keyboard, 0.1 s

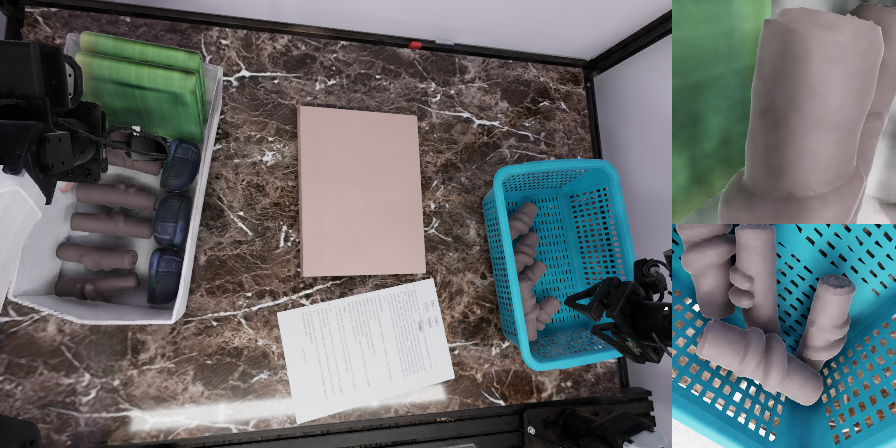R 525 540 -57, -10 99 1, 74 9 -67, 66. L -226 620 204, -8 92 38, -5 38 -92, 33. Camera 702, 22 97 14, 98 -22 0

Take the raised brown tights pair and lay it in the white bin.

R> d2 f1 e1 x1 L> a1 f1 w1 x33
